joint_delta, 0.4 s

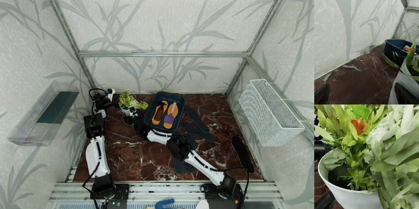R joints 54 169 136 28 30 2, 501 241 71, 91 41 -8, 42 -91 1, 93. L joints 18 159 117 32 69 -1, 634 333 75, 59 -81 -7, -78 -59 20, 93. Camera -115 52 889, 64 0 -77, 0 -100 0

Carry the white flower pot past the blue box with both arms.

R500500500500502500501 L498508504503510495501
